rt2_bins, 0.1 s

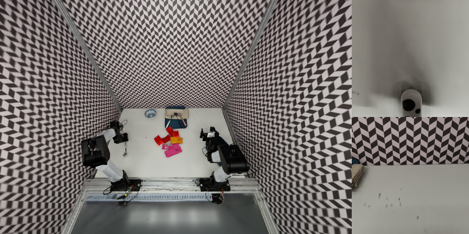R 372 -306 132, 99 -5 -13, -5 -100 1, 91. L 336 410 31, 23 7 -97, 27 -96 0, 50. Camera -112 -53 899, 63 1 -78, 0 -100 -1

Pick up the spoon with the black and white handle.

0 128 128 128 128 128 128 0 128 128 126 128 128 128 116
